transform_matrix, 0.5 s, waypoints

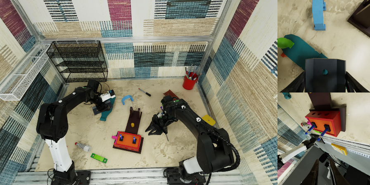R 187 -116 165, -24 74 -63, -49 -65 -58, 22. L 426 155 82, 23 -38 -90, -90 -43 -5, 72. Camera -122 -65 881, 63 0 -77, -3 -100 -2
right matrix: 0.838 -0.491 -0.236 0.187 -0.172 -0.650 0.740 -0.116 -0.517 -0.580 -0.629 0.165; gripper: 0.022
left matrix: 0.372 -0.900 0.228 0.426 -0.817 -0.434 -0.378 0.155 0.440 -0.045 -0.897 0.082; gripper: 0.072

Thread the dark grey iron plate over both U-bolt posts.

right matrix: 0.743 -0.623 -0.246 0.207 -0.111 -0.477 0.872 -0.124 -0.660 -0.620 -0.424 0.149
left matrix: 0.262 -0.943 0.204 0.386 -0.871 -0.322 -0.371 0.108 0.416 -0.081 -0.906 0.114; gripper: 0.031
